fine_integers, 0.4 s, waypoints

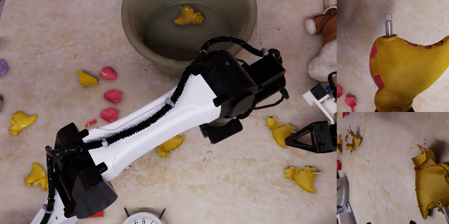R 255 -250 59, 4 83 -55, 29 -54 -79, 36. L 269 -49 155, 21 10 -97, -86 -45 -24, 21. Camera -7 -1 850, 39 4 -92, 2 -100 -4
25536,-25023,5900,-21439,-2911,-2126,3593,26934,-4909,15500,-25104,15204,-1947,2100

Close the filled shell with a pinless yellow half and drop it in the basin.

24955,-23656,8688,-22733,-2192,-48,3700,34921,-5360,21534,-25360,15185,-5555,1524
